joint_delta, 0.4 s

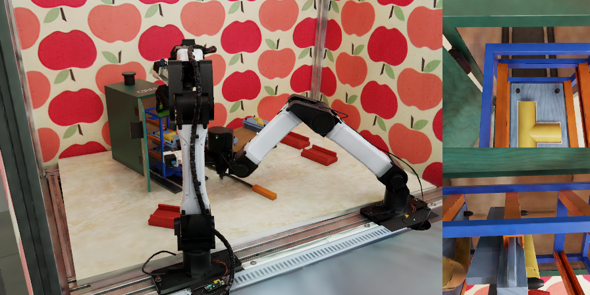R joints 58 143 94 51 39 -91, 428 182 133, 95 33 2, -2 -1 100, 14. L joints -21 101 100 -51 -27 -31, 452 216 249, 67 24 -71, 33 -94 0, 46. Camera -699 577 632, 83 -40 -40, -43 -90 0

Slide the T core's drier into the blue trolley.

R499511506508500487513 L496493496492504494484
